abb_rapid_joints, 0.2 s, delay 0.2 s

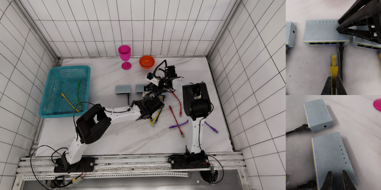R joints 9 126 80 -13 -47 -51, 457 -105 38, 22 77 -60, 96 -28 -1, 15. L joints -59 127 88 -22 -38 -47, 349 -80 47, 71 -2 -70, -4 -100 -1, 6. Camera -81 -39 915, 48 -2 -88, -3 -100 1
T_ROB_R: MoveAbsJ [9.4,126.3,80.2,-13.4,-46.8,-50.9], vmax, fine, tool0;
T_ROB_R: g_MoveTo 14.5;
T_ROB_L: MoveAbsJ [-59.5,126.7,88.0,-21.8,-37.5,-46.9], vmax, fine, tool0;
T_ROB_L: g_MoveTo 5.6;

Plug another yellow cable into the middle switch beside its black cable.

T_ROB_R: MoveAbsJ [9.6,127.0,80.0,-14.1,-44.7,-50.6], vmax, fine, tool0;
T_ROB_R: g_MoveTo 15.6;
T_ROB_L: MoveAbsJ [-57.2,130.8,89.9,-18.1,-36.4,-43.7], vmax, fine, tool0;
T_ROB_L: g_MoveTo 0.0;
